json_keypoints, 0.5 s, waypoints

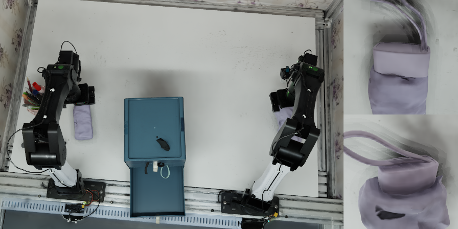R 340 -410 75, -15 -2 -99, 21 -98 -1, 87. L 296 322 79, -7 -1 -100, 20 -98 0, 87. Camera -83 -37 1455, 26 2 -97, 8 -100 0
{"right": {"points": [358.6, -406.8, 193.3, 329.2, -357.6, 75.1, 351.4, -462.1, 74.3]}, "left": {"points": [304.6, 323.1, 198.5, 306.6, 269.1, 78.6, 284.9, 374.3, 79.1]}}

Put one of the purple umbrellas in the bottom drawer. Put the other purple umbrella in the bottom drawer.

{"right": {"points": [351.2, -407.2, 128.8, 321.7, -358.9, 10.3, 345.9, -462.8, 10.0]}, "left": {"points": [300.2, 322.4, 134.5, 302.4, 268.3, 14.7, 280.5, 373.5, 15.0]}}
